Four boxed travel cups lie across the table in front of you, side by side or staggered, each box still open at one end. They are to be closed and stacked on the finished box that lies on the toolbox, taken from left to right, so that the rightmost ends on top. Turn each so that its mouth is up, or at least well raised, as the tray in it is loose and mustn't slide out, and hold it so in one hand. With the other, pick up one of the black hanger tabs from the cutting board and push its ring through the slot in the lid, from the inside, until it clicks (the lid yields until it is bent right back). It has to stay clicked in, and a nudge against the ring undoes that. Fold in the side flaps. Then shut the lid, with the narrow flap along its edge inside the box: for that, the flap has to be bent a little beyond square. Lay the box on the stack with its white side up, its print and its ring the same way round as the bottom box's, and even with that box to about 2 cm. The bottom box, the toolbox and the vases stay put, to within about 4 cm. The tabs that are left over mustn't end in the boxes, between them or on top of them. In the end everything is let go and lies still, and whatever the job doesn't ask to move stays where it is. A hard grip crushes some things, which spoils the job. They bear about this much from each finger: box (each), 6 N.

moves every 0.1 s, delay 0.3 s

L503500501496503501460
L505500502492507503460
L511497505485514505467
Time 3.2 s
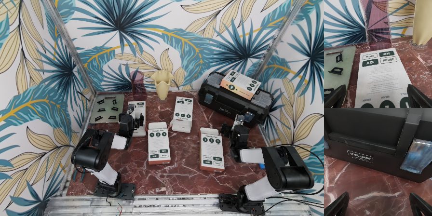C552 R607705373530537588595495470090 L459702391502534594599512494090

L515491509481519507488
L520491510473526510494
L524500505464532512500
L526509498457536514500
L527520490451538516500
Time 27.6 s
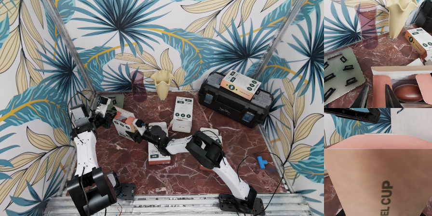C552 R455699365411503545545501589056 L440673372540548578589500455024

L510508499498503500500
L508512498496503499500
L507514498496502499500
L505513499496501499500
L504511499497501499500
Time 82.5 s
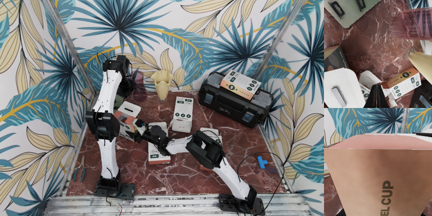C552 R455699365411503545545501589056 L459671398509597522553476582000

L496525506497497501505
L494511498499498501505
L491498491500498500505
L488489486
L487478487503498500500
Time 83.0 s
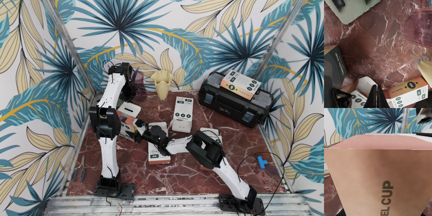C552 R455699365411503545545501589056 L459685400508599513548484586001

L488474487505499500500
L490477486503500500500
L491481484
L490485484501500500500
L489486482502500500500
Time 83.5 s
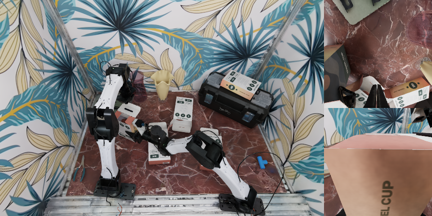C552 R455699364411503545545501589056 L456683396508599513546484587001

L489487480504500499500
L489488481506501498500
L492490489506501498500
L495491496505501498500
R503500504 L497494499503501499500
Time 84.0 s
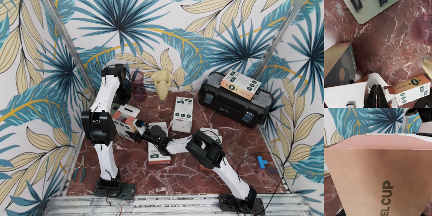C552 R455699364411503545545501589056 L454680390508599514546484587001

R503500504 L497497499
R502500503 L497497499
R501500502 L497497499
L497496499
L497496498
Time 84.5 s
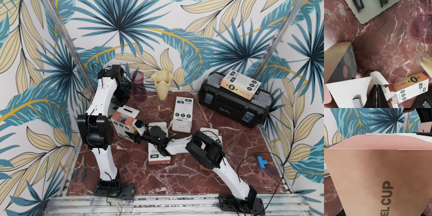C552 R454699363410503544544500590056 L453678388510598517546480587001

L498497499
L499498499
hold
hold
hold
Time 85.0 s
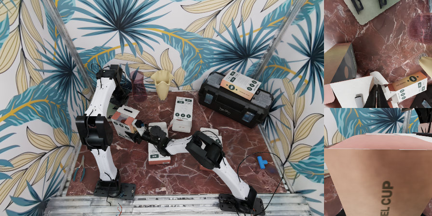C552 R455699364410503544544500590056 L452678388510598519546479586001

hold
L502500509498501496500
L503500517497502491500
L503503523496503485500
L503512522494504481500
L503521515493506477500
L503524510494508473500
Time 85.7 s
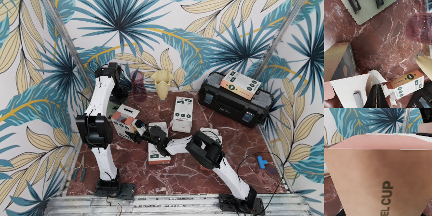C552 R455699364411503545545500589056 L452675391514597520546476586001

L504524508496509471500
L504523509498509470500
L507523507498509470500
L509523504498509470500
L512521494499508469500
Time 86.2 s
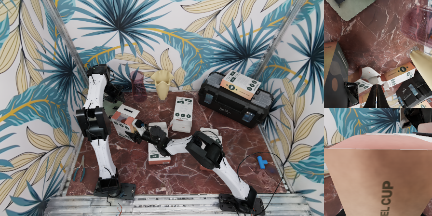C552 R455699364411503545545500589056 L448681397539591514542469585001

L514519486499506468500
L515516482500504469500
L514509486502503471500
L511496493505502478500
L509485497506502484500
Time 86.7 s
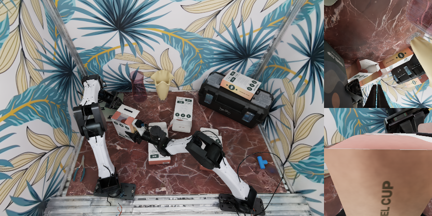C552 R455699364411503545545501589056 L448690394568573507536459584001

L507477497505501489500
L506472495503500492500
L503466494503499495500
L502461493504498498500
L501459491504497502500
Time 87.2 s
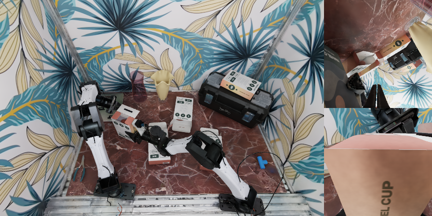C552 R455699364411503545545501589056 L450690391580559507530450581001

L501461489502497505500
L499468484499496509500
L496475480497495512500
L494482476495494515500
L493488473493493517500
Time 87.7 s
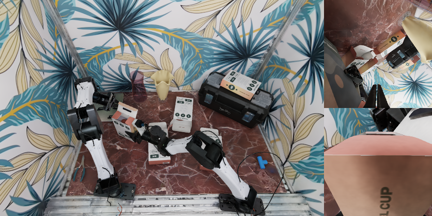C552 R455699364411503545545501589056 L449680388577562512532445577001

L492495474493493517500
L492500476494494517500
L492504479494495517500
L492506482495496516500
L493508485495498515500
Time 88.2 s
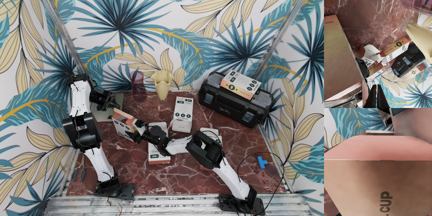C552 R455699364411503545545500589055 L445672380562577516537453580001

L493510486494498514500
L494512489494499511500
L496513492495499509500
L497513494496499507500
L499512496497499506500
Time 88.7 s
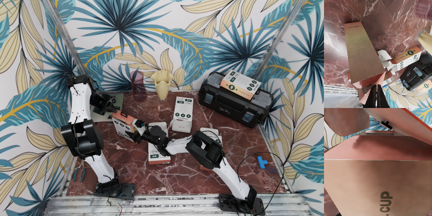C552 R455699364411503545545500589055 L442673372546588513543465583001

L500511499498499504500
L501513499498499502500
L501513499497499501500
L502513499497499501500
L502512499495499500500
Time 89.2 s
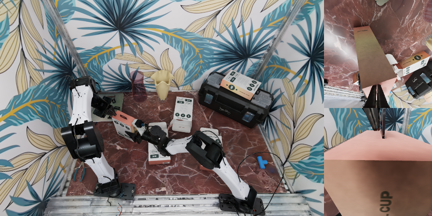C552 R455699364411503545545500589055 L441676370540591512545469584001

L502512499495499500500
L502512499494499500500
L502512499494499500500
L502512499495499500500
L502511499495500500500
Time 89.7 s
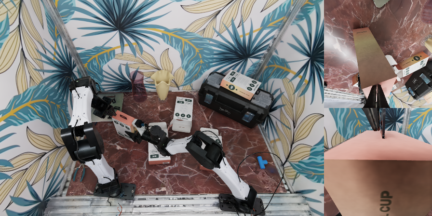C552 R455699364411503545545501589055 L441676370539591514545468583001

L502511499495500500500
L502511499495500500500
L502511498495500500500
L502511498495501500500
L502511498495501500500
L502511498495501500500
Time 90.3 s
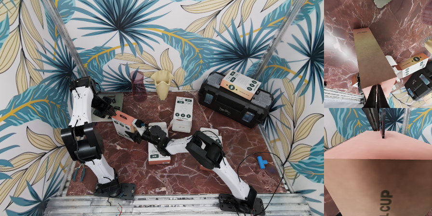C552 R455699364411503545545501589055 L441676370538591514545468584001

L496500496498499501500
L490490494501498502500
L486483493504500504500
L483477491507502505500
R502498505495500502500 L481476493510510509500
R504496510490501504500 L483476496514519511500
R507492518480501508500 L485478497516528513500
R510489526473501510500 L483481497517532514500
R511486531467500511500 L481481498518535516500
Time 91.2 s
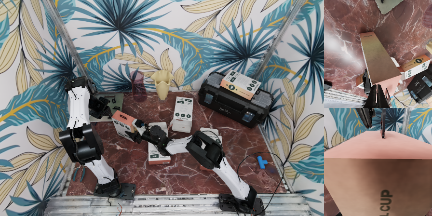C552 R455699364411503545545502589055 L436674368534593515549469582001

R512484533465500512500 L481480499519537517500
R511481532464501513500 L481479500519538517500
R510478530463501514500 L481479501520538517500
R508475527464502514500 L481479502520537517500
R506473526464502514500 L482480502520537517500
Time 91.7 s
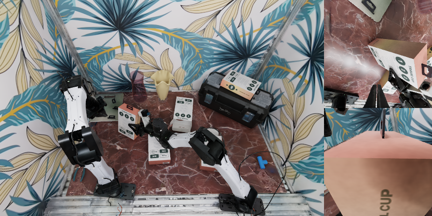C552 R459698375411508545545536582055 L431672366525595517579469553001

R505468520467502514500 L485482503517532515500
R504465515470502514500 L487485504515527513500
R505453502472502514500 L491488504511518509500
R506438492474502514500 L494490504509511505500
R508418485477502516500 L497490504507506503500
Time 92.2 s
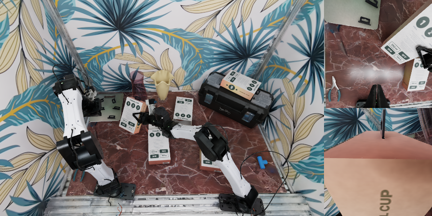C552 R464697387413518546543573553055 L425668365518595524597479513001

R510407482480503517500 L498490504507504502500
R516414482482505516500 L498490504506502502500
R521430482482506514500 L498490504506502501500
R531449487484510511500 L499491503506501501500
R540459492487513509500 L499493503504501500500
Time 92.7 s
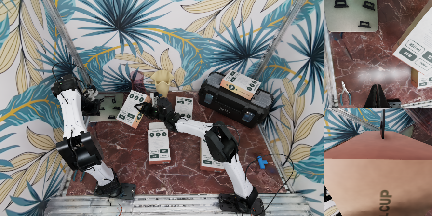C552 R468679386413520546533592523055 L423668365516595525599483501001

R554464501492519508500 L501495503503501500500
R564463507498522508500 L501497503
R573461515502526508500 L501498502
R577459519506527508500 L501498502
R576457519508527509500 L500499502
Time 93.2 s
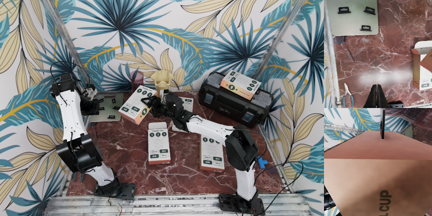C552 R481664380418521553525597501055 L423666365515595529599485498001

R575456517510527508500
R575456516510527508500
R576456515511527508500
R577457514511527508500 L510508501497497500529
R578459514510527507500 L519515502495494500529
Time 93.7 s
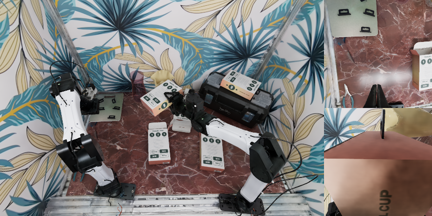C552 R510658385438520576522597492055 L423665366515594530599484498001

R577460513510527507500 L534527503490489500516
R577461512509527506500 L544536501487484500500
R577464510509527506500 L547540502486480502500
R578465509508527505500 L545540502486476503500
R578469508508527505500 L543540504486474504500
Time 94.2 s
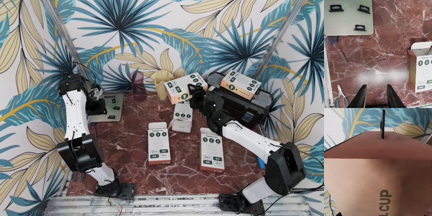C552 R539649392466513593515599492055 L431670367516595525599483501029

R578470508507527504500 L543542505485473504500
R576472508506526504500 L540546505484474504500
R575470508506526504500 L538546503484475504500
R570469510505525505500 L535543501485476505500
R565471512503525506500 L534540500486477505500
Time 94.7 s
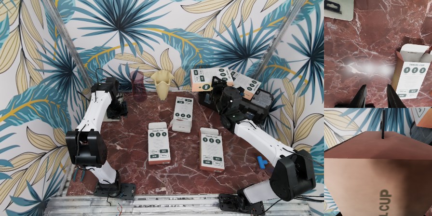C552 R569642397499507600509599493055 L454683369513598512596484521029

R558482517499524506500 L535539500486479505500
R554497521495524507500 L535536501487480505500
R551508523491524507500 L532531502488481505500
R550512522490524508500 L529527501490483504500
R543514518491520507500 L517518499492487503500
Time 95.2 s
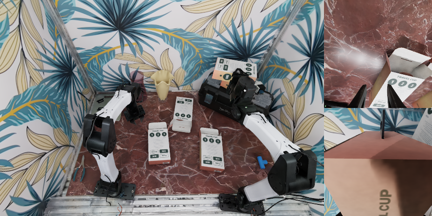C552 R596634402530506595500600494055 L471698371511599497590492543029

R536516515493516505500 L507511496494491503500
R526521512495511503500 L500506495496494503500
R519523513497507501500 L498505494497496504500
R511514509499504500500 L497506494496497504500
R507504506501503500500 L497506494496498504500
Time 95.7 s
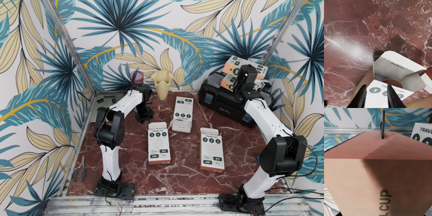C552 R612639411551519584490598484055 L480705373511599491583496556029

R504495503503502500500 L497505494496499504500
R504493502503502500500 L497504494497500503500
R504493502503502499500 L497502495498500503500
R503493502503502499500 L497501497
R503493502503502499500 L498501498
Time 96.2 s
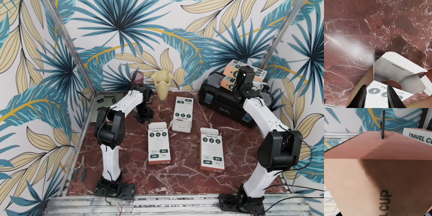C552 R615646413553523582488597480055 L480706373510599489581498558029

R503494502503502499500
R502494501
R502495501
R501496500
R500498500
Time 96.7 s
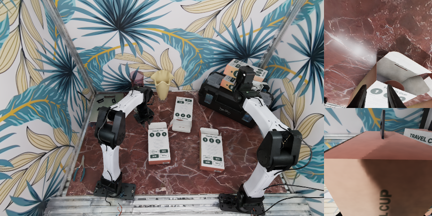C552 R615645414554522581488598482055 L480706372508599488581500558029

hold
hold
hold
hold
R505506505497499502500
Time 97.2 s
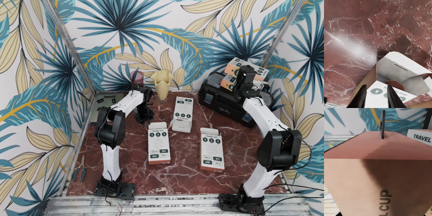C552 R616644414555520581488598484055 L480706372508599488581500558029

R510511510495499503500
R513516513493499505500
R512521513491499506500
R505524509490498507500
R500523506491497507500
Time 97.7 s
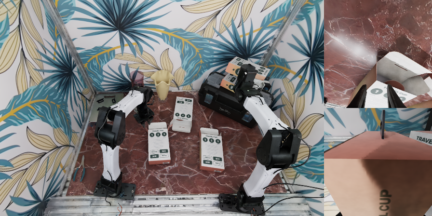C552 R619644416556520580488598484055 L480706372508599488581500558029

R498522503492497507500
R498520502492498507500
R498517501494498506500
R498513500495499505500
R497511499496499504500
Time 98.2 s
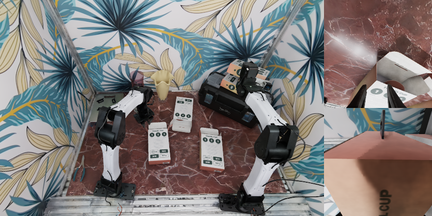C552 R622649419555529578483596476055 L480706372508599488581500558029

R497509499497499504500
R497508499498499503500
R497508499498499503500
R498506499498499502500
R498505499
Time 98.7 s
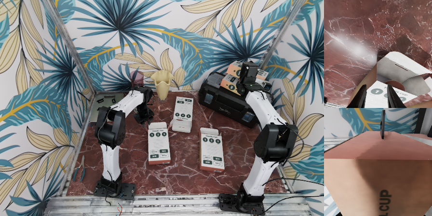C552 R622651419554533578481594473055 L480706372508599488581501558029

R499503500
hold
hold
hold
R500501500500500500534 L500504500497502497500
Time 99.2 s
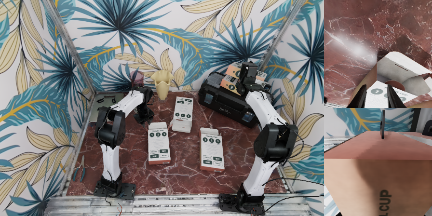C552 R622652419552535577479594472055 L480706372508599488581501558029

R500501500500500500534 L500508500494503495500
R500501500500500500519 L500514500492503494500
L500515500493503494500
L499515502496502495500
L500516503499501496500
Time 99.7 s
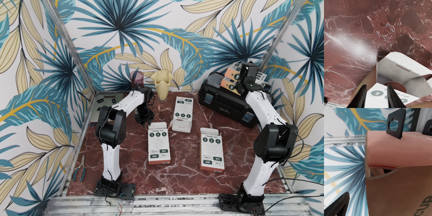C552 R621652419552535578479594472088 L480709371509598484582502557029

R502500502 L500519503500501497500
R503500504 L499522502
R505499506 L499520504
R506499507 L499516505
R504501505 L499509506502500498500
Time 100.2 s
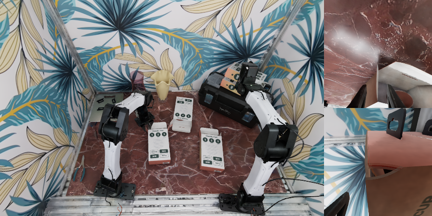C552 R622652419552535578479594472089 L480717370511597478584503555030

R503504502 L499504506502499498500
R494506492496499501500 L498501504
R487508484494499503500 L498500503
R480509475492499504500 L498499502
R475506467492500505500 L498498502
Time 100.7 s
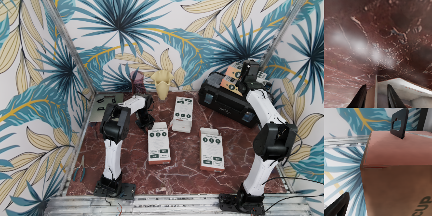C552 R623650421552534578478594474089 L481722371512597479584502554030

R475505468495500503500 L498498502500500499475
R480507472 L499498502500500499475
R488512475500502499500 L500498501500500499489
R491513479502503498500
R483504474505502497500
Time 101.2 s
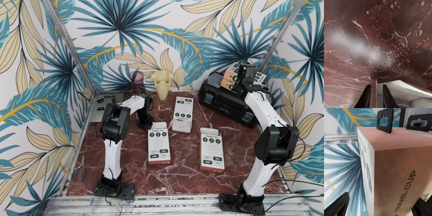C552 R616655415549542576475591467089 L480722371513597479584501555009

R476493468507502496500
R473486465507502496500
R475485465507502496500
R487489475505503497500
R497496484503504498500
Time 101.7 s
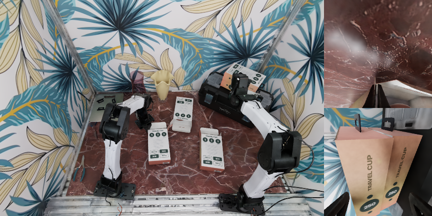C552 R609661406550541577477591466089 L480722371514597479584500555002

R502498491501504499500
R502501492500503499500
R501502492
R501502493
R500501493
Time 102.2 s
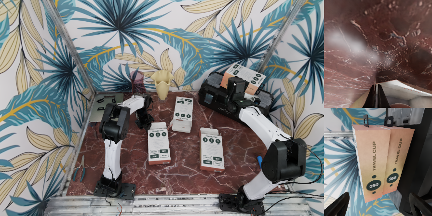C552 R604657401551535579478594472089 L480722371513597479584500555002

R499499495
R499499497
hold
R500502499
R500502500
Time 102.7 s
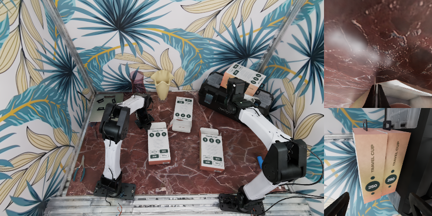C552 R604657399553535578479594473089 L480722371513597478584501555002

R500502500
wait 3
L500499501503500497500
L500499501505500494500
L500496501507501491500
L500492500510501489500
L502484500513503489500
L506475501516505489500
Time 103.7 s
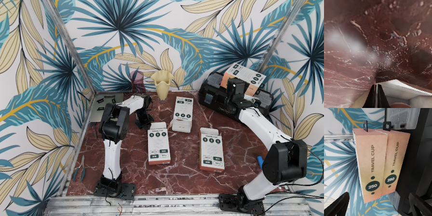C552 R605657399553535577479594472089 L480722371516597480583498555002

L510465502520508488500
L512458502523510488500
L512454502527511488500
L512451503529512489500
L512451503531513490500
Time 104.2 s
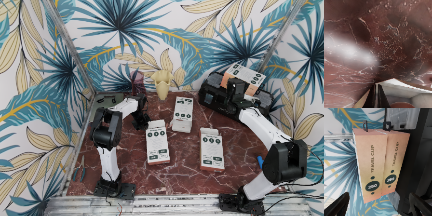C552 R605658398553535577479594472089 L479716370524597493584482551002

L513451505532513490500
R492495490 L514451505533513490500
R485491479 L516451505533513489500
R475485463500499498500 L518449504534513488500
R471482452501499497500 L519448503535512486500
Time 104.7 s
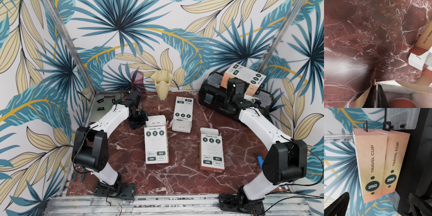C552 R604658398553535577479594472089 L479698367534592519586461532002

R472488453502494490500 L520446502536512485500
R474498458502490484500 L521444502537512484500
R475507466503484476500 L522441502538511484500
R472505473506479472500 L522440501538509484500
R469498477509475469500 L522439498538507484500
